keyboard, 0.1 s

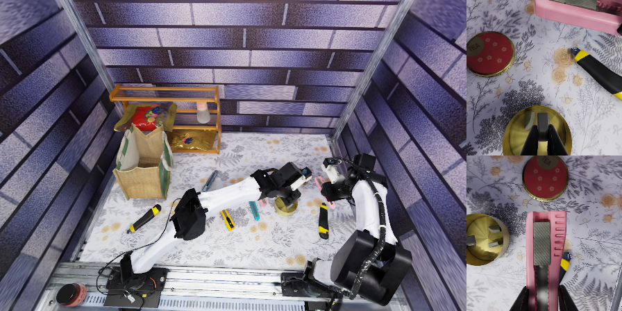R 354 696 390, -10 91 41, 97 1 22, 27. L 242 737 408, 61 75 27, 44 -3 -90, 10. Camera 849, 0 77 63, 100 0 0

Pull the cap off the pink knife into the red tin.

R> x27 L> x10
